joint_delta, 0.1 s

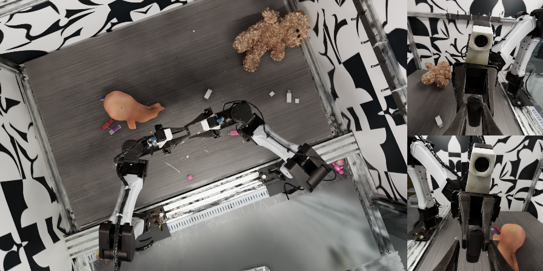R joints 26 86 40 50 -63 1, 255 -8 258, 0 100 3, 100 0 5, 34. L joints -25 84 44 44 64 -5, 257 8 266, -2 -100 -1, -100 2 6, 17. Camera 172 -28 1389, 5 -1 -100, -34 -94 0

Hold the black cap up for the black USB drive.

R498500498447503497501 L502492508486501515493
